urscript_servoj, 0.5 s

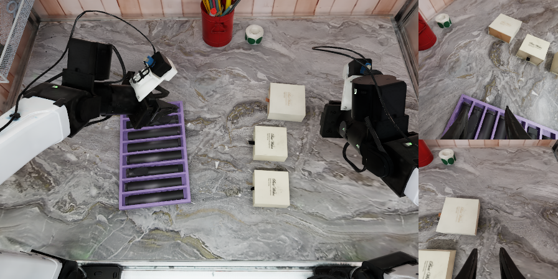R joints 14 70 42 -15 12 11, 344 -255 139, 73 -3 -68, -4 -100 0, 27. L joints -14 92 59 -17 37 34, 364 106 142, 35 -70 -62, -89 -45 2, 43. Camera 29 8 693, 40 1 -92, 0 -100 -1
servoj([0.2421, 1.2215, 0.7288, -0.2651, 0.2140, 0.1954]) # right
rq_move(180) # right
servoj([-0.2475, 1.5992, 1.0322, -0.3044, 0.6440, 0.5957]) # left
rq_move(136) # left

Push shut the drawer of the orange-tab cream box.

servoj([0.2396, 1.2248, 0.7449, -0.2631, 0.2109, 0.1990]) # right
rq_move(181) # right
servoj([-0.2474, 1.5987, 1.0322, -0.3115, 0.6418, 0.5957]) # left
